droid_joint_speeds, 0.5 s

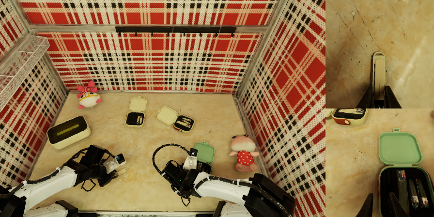R joints 56 74 29 -29 46 67, 219 -192 58, 69 -25 -68, -32 -95 1, 22. L joints -26 68 24 -21 15 29, 197 160 22, 24 -42 -87, -86 -51 1, 17. Camera -121 -60 883, 64 0 -76, 0 -100 1

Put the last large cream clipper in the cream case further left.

[0.00, 0.00, 0.00, 0.00, 0.00, 0.00, 0.75, -0.02, 0.54, 0.67, -0.05, -0.26, -0.51, 1.00]
